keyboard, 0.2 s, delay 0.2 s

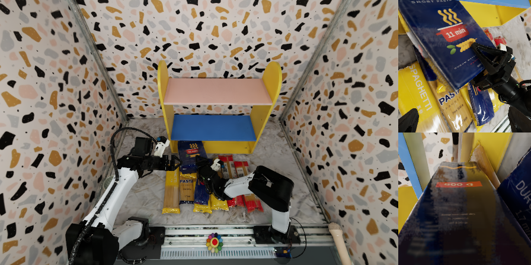R 3 788 459, -38 29 88, 8 96 -28, 67. L -115 685 393, 62 68 40, 79 -53 -32, 94. Camera 880, 1 76 65, 100 -1 0

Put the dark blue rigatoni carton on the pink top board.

R> r1 w2 x37 L> a7 r12 s16 k1 q4 l6
